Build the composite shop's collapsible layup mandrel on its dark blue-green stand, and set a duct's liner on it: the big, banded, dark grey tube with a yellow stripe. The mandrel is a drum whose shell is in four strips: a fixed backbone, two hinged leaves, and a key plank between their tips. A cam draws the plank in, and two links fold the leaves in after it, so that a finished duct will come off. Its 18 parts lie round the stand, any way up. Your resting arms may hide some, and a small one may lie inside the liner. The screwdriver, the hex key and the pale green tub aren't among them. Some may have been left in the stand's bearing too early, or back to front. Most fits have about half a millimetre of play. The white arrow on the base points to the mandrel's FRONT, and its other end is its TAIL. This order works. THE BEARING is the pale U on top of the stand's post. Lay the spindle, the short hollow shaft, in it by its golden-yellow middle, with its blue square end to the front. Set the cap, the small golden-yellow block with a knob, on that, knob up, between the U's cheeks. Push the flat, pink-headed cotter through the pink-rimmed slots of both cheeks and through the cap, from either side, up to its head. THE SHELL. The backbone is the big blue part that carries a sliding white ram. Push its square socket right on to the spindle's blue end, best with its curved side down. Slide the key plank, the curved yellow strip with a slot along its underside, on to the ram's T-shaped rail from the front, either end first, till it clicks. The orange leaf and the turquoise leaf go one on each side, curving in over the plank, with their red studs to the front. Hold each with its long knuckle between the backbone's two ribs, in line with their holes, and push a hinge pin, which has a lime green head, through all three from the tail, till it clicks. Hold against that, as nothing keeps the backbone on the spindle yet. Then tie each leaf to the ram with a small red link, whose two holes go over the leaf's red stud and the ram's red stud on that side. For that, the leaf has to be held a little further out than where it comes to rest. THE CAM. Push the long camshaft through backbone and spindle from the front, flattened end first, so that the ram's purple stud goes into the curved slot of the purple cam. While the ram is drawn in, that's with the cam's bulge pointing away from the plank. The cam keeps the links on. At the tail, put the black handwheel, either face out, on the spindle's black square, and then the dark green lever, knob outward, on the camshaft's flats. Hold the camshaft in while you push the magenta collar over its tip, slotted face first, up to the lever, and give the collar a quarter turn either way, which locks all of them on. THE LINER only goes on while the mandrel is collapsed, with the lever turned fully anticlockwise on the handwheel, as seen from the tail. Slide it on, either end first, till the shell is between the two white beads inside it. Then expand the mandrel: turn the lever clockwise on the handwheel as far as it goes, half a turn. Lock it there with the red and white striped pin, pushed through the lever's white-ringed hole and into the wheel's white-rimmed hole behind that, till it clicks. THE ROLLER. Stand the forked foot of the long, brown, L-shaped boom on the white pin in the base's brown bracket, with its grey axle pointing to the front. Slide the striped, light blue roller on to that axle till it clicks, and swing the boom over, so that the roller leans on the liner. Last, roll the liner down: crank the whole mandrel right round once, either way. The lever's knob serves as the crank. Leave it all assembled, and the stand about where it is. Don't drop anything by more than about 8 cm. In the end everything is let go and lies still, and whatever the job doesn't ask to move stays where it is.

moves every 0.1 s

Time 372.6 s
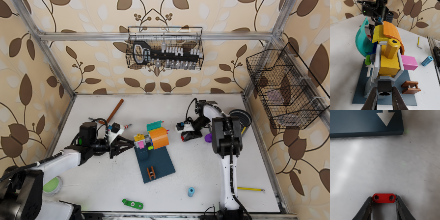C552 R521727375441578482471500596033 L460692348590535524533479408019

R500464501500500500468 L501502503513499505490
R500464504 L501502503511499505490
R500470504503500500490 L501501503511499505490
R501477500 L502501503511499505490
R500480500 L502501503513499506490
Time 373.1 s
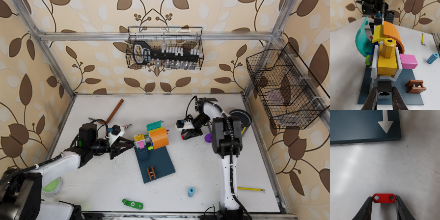C552 R521723376441578480471502596033 L460692348589536528534489407019

R500480501 L502501503513499506490
R500480502503500500490 L502501503513500506490
R500481502503500500490 L502502502512500505490
R500482502504500500490 L502502502509500504490
R500487503503500500490 L502502502507499503490
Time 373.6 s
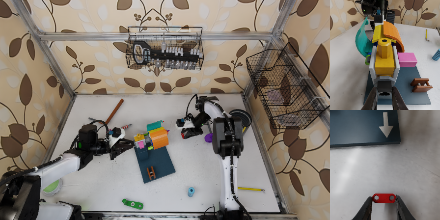C552 R521719376440578482471500596033 L460692348588536531533499406019

R500494502 L502501502505499503490
L502501502504499503490
R501504500 L502501502504499502517
R501504500 L502501502503499502517
R501504500 L502502502503499502514
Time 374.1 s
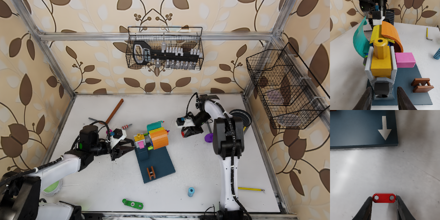C552 R521717376440578483471499596033 L461692347588537531533502406034

R501504500 L498500503
R501504500 L497499504
R501504500 L498499502
R500504500 L492497496499501500500
R500504500 L487496492
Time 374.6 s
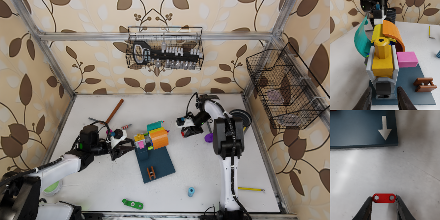C552 R521717376440578483471499596033 L460693348586538533534504406034

R501503500 L488496490498502499500
R501503500 L490494489498503499500
R500503500 L492496488497504498500
R500503500 L491496489497503498500
R500503500 L492494491498503498500
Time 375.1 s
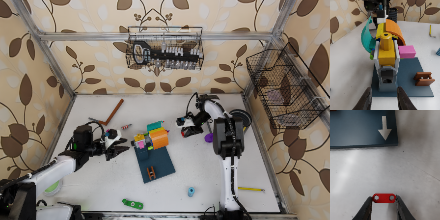C552 R521717376440578483471499596033 L455691347586538535535505407034

R500503500 L493494491498503498500
R500503500 L494494491498503498500
L494493491498502498500
L496492492498502498500
L498493493498503498500
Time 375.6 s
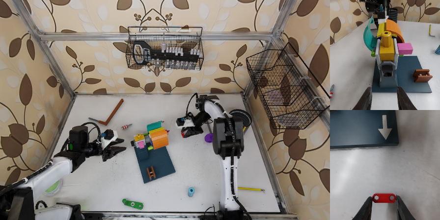C552 R521717376440578482471500596033 L452690346586538535536506407034

L500495494498503498500
L501496495498503498500
L501494496498503498500
L501494497498502497500
L501494498499502498500
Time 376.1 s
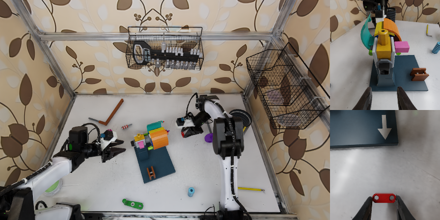C552 R521717376440578483471499596033 L452690344586538533534504406034

L501494500
L501495500
L500497501
hold
hold
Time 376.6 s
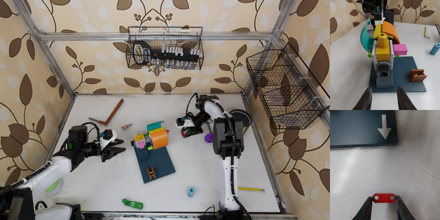C552 R521718376441578483471499596033 L452689344587537532533503406034

hold
R497496499495507502490 L499492510506496506500
R493492498491514504490 L497485519511493511500
R490488497487520506490 L497480527515491517500
R487484497485523508490 L498482529516490521500
R486476500486524509490 L499489527514489524500
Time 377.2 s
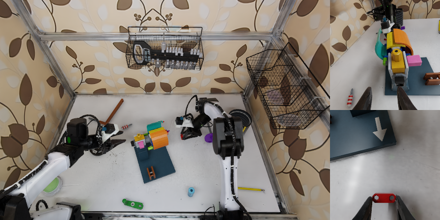C552 R519720374437575481488514598033 L453680352580541543537523410034

R485469503487524509490 L498495525513488525500
R485464504488524510490 L499497524512488527500
R485463505487524510490 L499498524512488528500
R485464504486524510490 L501499523512489529500
R485465505486524510490 L501504522511489529500
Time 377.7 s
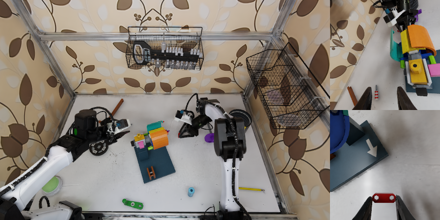C552 R516715374428568486515534593033 L457673359563552557533549419034

R485466504485524511490 L502508519510490530500
R485465505486523511490 L502507518510490531500
R485464506486522511490 L504504516511490531500
R486464506487521511490 L505502514512491531500
R486463506486521511490 L505502511512491530500
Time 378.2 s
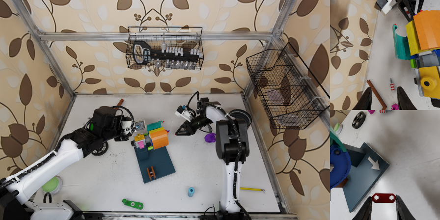C552 R512710374421561493536556575033 L464671362543560567516568429034

R487463505486520511490 L505501509511492530500
R488463506486520512490 L506500507512492529500
R488463506486519512490 L507499505512492529500
R489463505486519512490 L506500503512492529500
R489462506487518512490 L506499502512492529500
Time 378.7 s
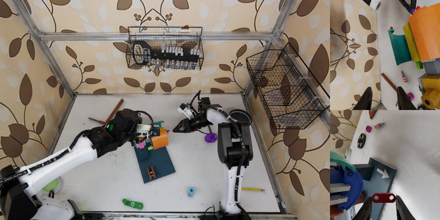C552 R509705374416554500548574547033 L472669362523561576493579439034

R490461506487518512490 L505499500513492529500
R490460507487517512490 L506499498513492529500
R491461507487517512490 L507499496513493529500
R491461506487517512490 L508499495514493528500
R492462505487516512490 L509501493513494526500
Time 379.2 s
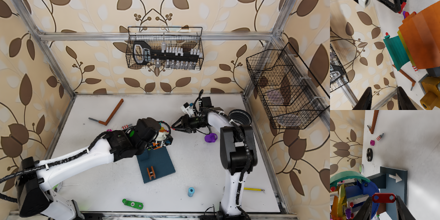C552 R507699374413548508549586515033 L479668358505554584469581450034

R492462506488515512490 L509503493512495524500
R493465507493511510490 L506502496510495519500
R494466506493511510490 L499501499508495513500
R493465505492512510490 L495500502506495508500
R492465502494511510490 L494499502505495506500
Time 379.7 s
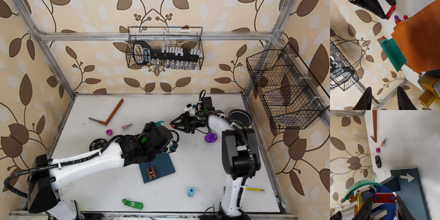C552 R506695375411544514542590488033 L482669356497548587457578455034

R491465502497509509490 L496500502504496505500
R492468503501506507490 L496501502504496504500
R492472503504504505490 L497501502504496504500
R492476501506502504490 L498502501503497503500
R491478499508501503490 L500502501502498502500
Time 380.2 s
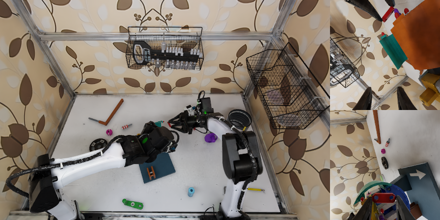C552 R503691374410541516536590476033 L481669357493546589455578456034

R492478499509500502490
R495478501510500502490
R498477503510500501490
R500478504510501501490
R500479503510501501490
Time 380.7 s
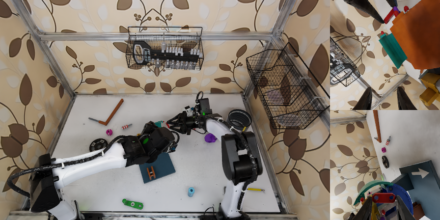C552 R501691373410540516536590475033 L481669357492545589455578457034

R500479503510500501490
R499479503511500501490
R499481503510500501490
R499488503507500501490
R500496502503500500490
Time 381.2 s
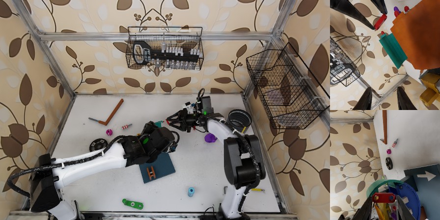C552 R501685374409538520535592483033 L481668357492545589455578457034

R500503501
R500504500
R500504499
R500504499
R500503499
R500503500
R500502500
R500502500
R500502500
R500502500
R499502499
R497502498500499500490
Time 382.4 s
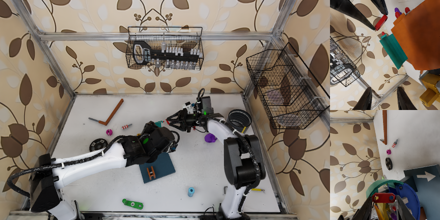C552 R501685374410538520535592483033 L481668357493545589455578457034

R497502498
R498502498
R499502499
hold
R499501500
hold
R499501500
R499500500
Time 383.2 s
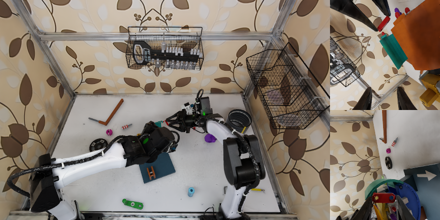C552 R500686373409538519535592483033 L481669357493545589455578457034

R499499500
R498499500
R498499500
R499499500
R499498500
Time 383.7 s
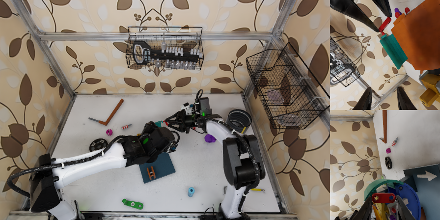C552 R499686373409538519535592485033 L481669357493545589455578457034

R499498500
R499498500
R499498500
R499498500
R499499500
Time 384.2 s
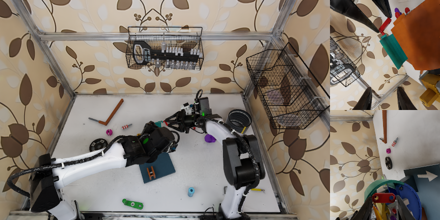C552 R499686373409538519535592484033 L481669357493545589455578457034

R498499499
R498499499
R498499499
R498498499
R497498499
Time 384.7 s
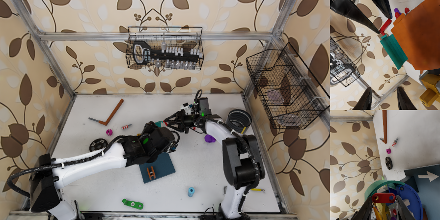C552 R499686373409538519535592483033 L481669357493545589455578457034

R495499498
R496499498
R497499498
R499499498
R499499498
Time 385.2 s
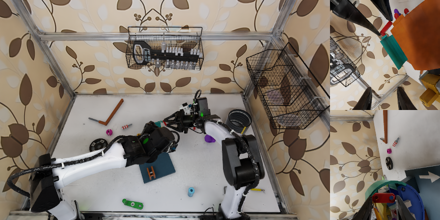C552 R498686373409538519535592484033 L481669357493545589455578457034

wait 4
R501500497499499499490
R501500495498499499490
R502499493
R502498493
R503499492
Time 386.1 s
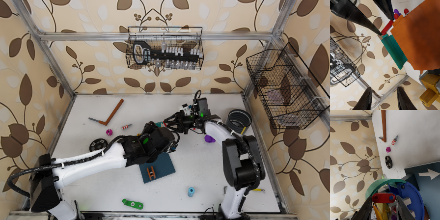C552 R498686372410539518536592482033 L481669357493545589455578457034

R503499492
R504500491
R504501491
R505502491
R505502492
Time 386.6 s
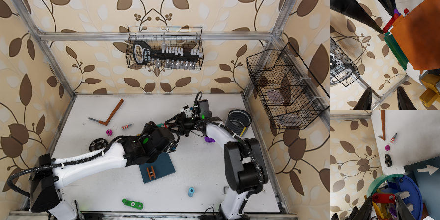C552 R499686369410539518536591481033 L481669357493545589455578457034

R505503492
R505503492
R504502494
R502501497
R502500499
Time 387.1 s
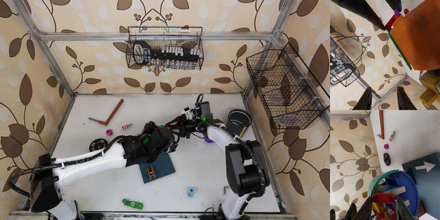C552 R500687367410540518536591481033 L481669357493545589455578457034

R502500499
R502500499
R502500499
hold
hold
hold
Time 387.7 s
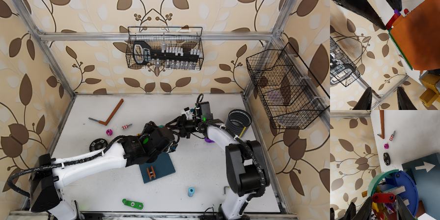C552 R500687366410539518536592483033 L481669357493545589455578457034

hold
hold
R500500499499500501490
hold
R500500500498501501490
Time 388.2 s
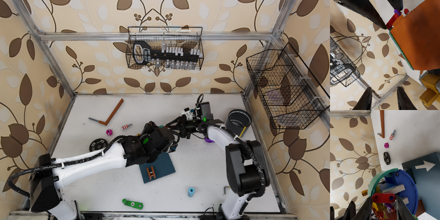C552 R500687366409539517536592483033 L481669357493545589455578457034

hold
R499499502498502502490
R500499502498502502490
R500500502498502502490
hold
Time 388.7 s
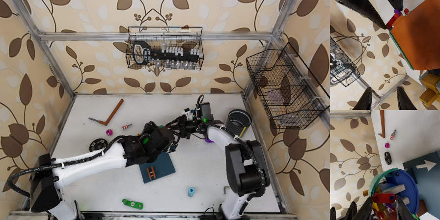C552 R500687366409537517534592480033 L481669357493545589455578457034

R500500502498502501490
hold
R500500501499502502490
R500499502
R500498502500501502490
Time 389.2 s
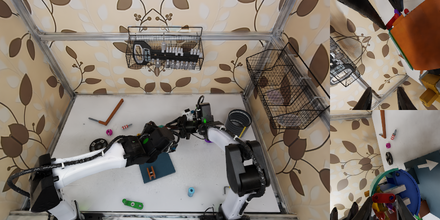C552 R500687366408536518532592478033 L481669357493545589455578457034

R500498502499501502490
R499499501500501503490
R499499501500501503490
R499499501500501503490
hold
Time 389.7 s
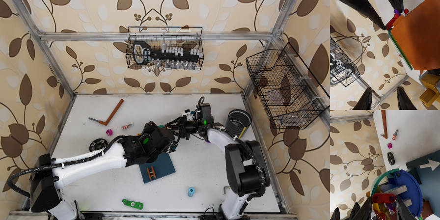C552 R499687366408533519529593476033 L481669357493545589455578457034

R499499500500501503490
hold
R500499500499501503490
hold
R500499500499501503490
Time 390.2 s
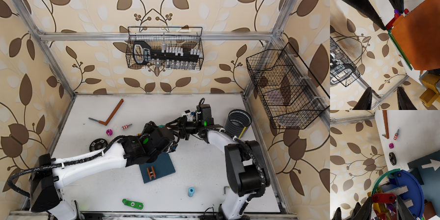C552 R499687366407531520526593475033 L481669357493545589455578457034

R499499500499501503490
R499499499500501503490
R499499499499501503490
R500499500500501503490
R500499500499500503490
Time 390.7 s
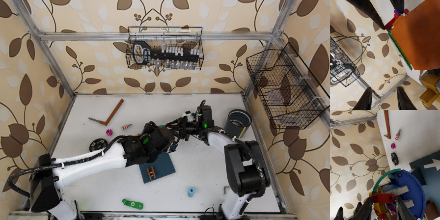C552 R499687366406528521522594473033 L481668357493545589455578457034

R499499499499500503490
R499499499499500503490
R498499499500500503490
R498499499500500503490
R498499500500500503490
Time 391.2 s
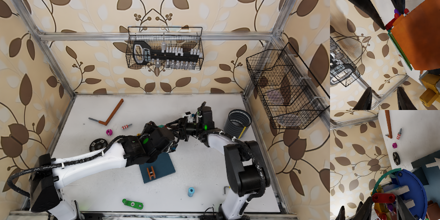C552 R499687366406525522519594472033 L481668357493545589455578457034

R499499500500500503490
R499500500499500503490
R499500500499500503490
R499500500499500503490
R499501500499500503490
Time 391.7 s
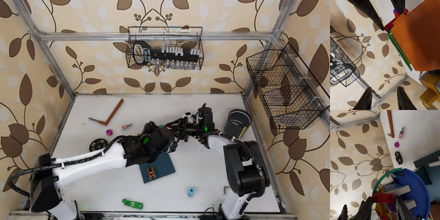C552 R499687366405522522516594471033 L481668357493545589455578457034

R499501500499501503490
hold
R499501500499501502490
R500501500499501502490
R499501500499501502490
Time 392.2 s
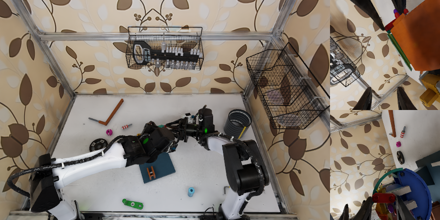C552 R499687366405520522512594470033 L481668357493545589455578457034

R500502499
R499503499499501502490
R499503499
R499503499
hold
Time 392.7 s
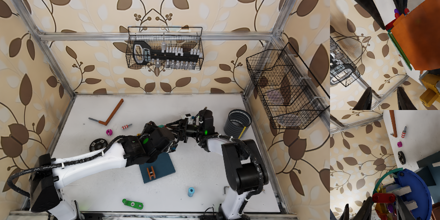C552 R499687366404518523510595469033 L481668357493545589455578457034

hold
hold
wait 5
R498500498499499500490
R497500496500498501490
R496499495501497501490
